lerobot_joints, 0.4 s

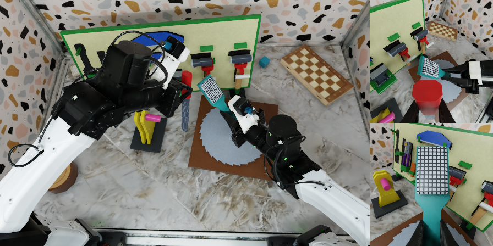R joints 27 73 32 28 -14 -10, 337 -87 212, 73 65 -21, 68 -72 12, 22. L joints -37 89 100 -49 10 -5, 325 22 346, 51 -61 -61, -66 -73 17, 24. Camera -13 -21 860, 44 7 -90, 3 -100 -6
{"right_j1.pos": 26.7, "right_j2.pos": 73.3, "right_j3.pos": 32.4, "right_j4.pos": 28.4, "right_j5.pos": -14.4, "right_j6.pos": -10.4, "right_grip.pos": 23, "left_j1.pos": -37.5, "left_j2.pos": 89.0, "left_j3.pos": 99.6, "left_j4.pos": -49.2, "left_j5.pos": 9.6, "left_j6.pos": -4.6, "left_grip.pos": 26}

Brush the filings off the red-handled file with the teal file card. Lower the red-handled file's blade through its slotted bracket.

{"right_j1.pos": 32.2, "right_j2.pos": 70.6, "right_j3.pos": 33.1, "right_j4.pos": 20.3, "right_j5.pos": -12.2, "right_j6.pos": -10.2, "right_grip.pos": 0, "left_j1.pos": -28.5, "left_j2.pos": 88.2, "left_j3.pos": 100.2, "left_j4.pos": -49.8, "left_j5.pos": 5.2, "left_j6.pos": -4.3, "left_grip.pos": 0}
